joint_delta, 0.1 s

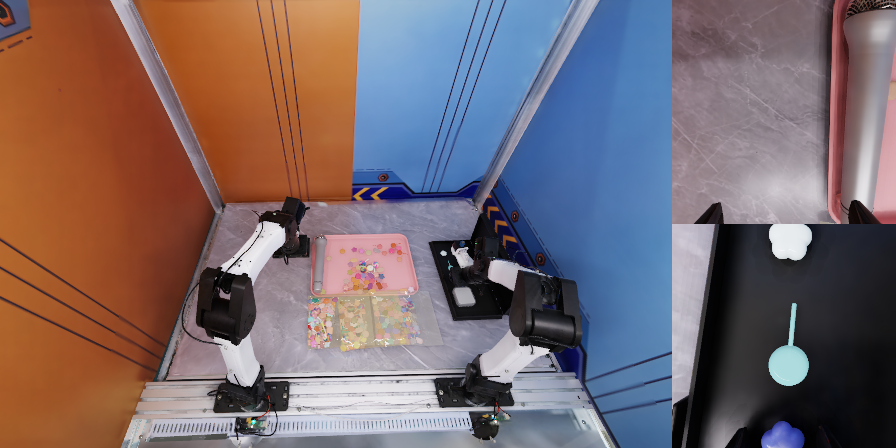R joints -14 97 50 -19 -9 -21, 353 -362 14, 43 6 -90, 15 -99 1, 36. L joints -16 104 89 -58 -4 -15, 390 205 130, 30 0 -96, -1 -100 -1, 65. Camera -142 63 887, 66 0 -75, -2 -100 -2

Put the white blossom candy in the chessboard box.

R501471528449489501501 L500500500500500500501
